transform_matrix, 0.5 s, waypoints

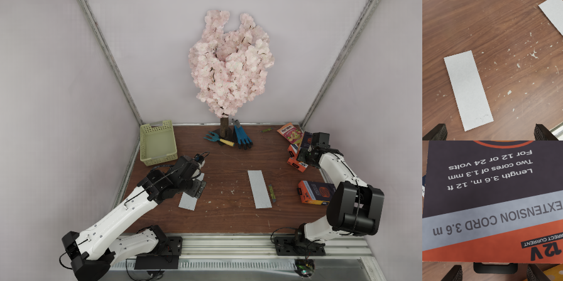R 370 -421 134, 46 -26 -85, -48 -87 0, 60. L 201 139 232, 47 -28 -83, -53 -85 -1, 78. Camera -120 59 887, 64 2 -77, 0 -100 -2
right matrix: 0.745 -0.484 0.459 0.370 -0.410 -0.875 -0.257 -0.421 0.527 0.003 -0.850 0.134; gripper: 0.060
left matrix: 0.706 -0.526 0.475 0.201 -0.442 -0.851 -0.284 0.139 0.553 -0.009 -0.833 0.232; gripper: 0.078

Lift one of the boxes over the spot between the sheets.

right matrix: 0.738 -0.499 0.454 0.375 -0.423 -0.866 -0.266 -0.427 0.526 0.005 -0.850 0.123
left matrix: 0.706 -0.526 0.475 0.201 -0.443 -0.851 -0.284 0.139 0.553 -0.009 -0.833 0.232
